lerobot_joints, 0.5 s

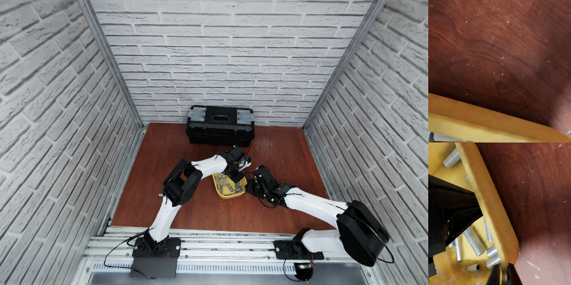R joints 37 76 35 -11 -1 54, 263 -107 71, 47 37 -80, -17 -85 -49, 8. L joints -44 127 93 -35 14 7, 335 -70 30, 9 -41 -91, -81 -56 18, 0. Camera -113 66 891, 63 0 -78, 1 -100 1
{"right_j1.pos": 37.1, "right_j2.pos": 76.3, "right_j3.pos": 35.2, "right_j4.pos": -11.4, "right_j5.pos": -0.9, "right_j6.pos": 54.4, "right_grip.pos": 8, "left_j1.pos": -43.6, "left_j2.pos": 126.6, "left_j3.pos": 93.1, "left_j4.pos": -34.8, "left_j5.pos": 13.7, "left_j6.pos": 7.0, "left_grip.pos": 0}

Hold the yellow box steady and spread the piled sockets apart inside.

{"right_j1.pos": 37.2, "right_j2.pos": 76.6, "right_j3.pos": 35.6, "right_j4.pos": -12.3, "right_j5.pos": -0.6, "right_j6.pos": 54.9, "right_grip.pos": 3, "left_j1.pos": -41.2, "left_j2.pos": 131.2, "left_j3.pos": 100.6, "left_j4.pos": -43.4, "left_j5.pos": 11.6, "left_j6.pos": 10.7, "left_grip.pos": 0}
